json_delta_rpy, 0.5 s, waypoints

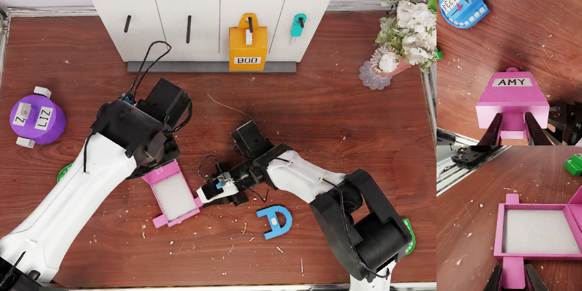R 239 26 16, -38 81 -44, 91 42 0, 22. L 315 126 142, 7 7 -100, 40 -92 -3, 24. Camera 159 2 859, 24 -1 -97, -2 -100 1

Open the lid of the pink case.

{"right": {"position": {"x": 2.2, "y": -2.1, "z": 0.1}, "rotation": {"roll": -0.7, "pitch": 0.3, "yaw": -0.4}, "grip": 0.00}, "left": {"position": {"x": 17.2, "y": 1.1, "z": -4.9}, "rotation": {"roll": 0.7, "pitch": -2.6, "yaw": 0.3}, "grip": 0.22}}
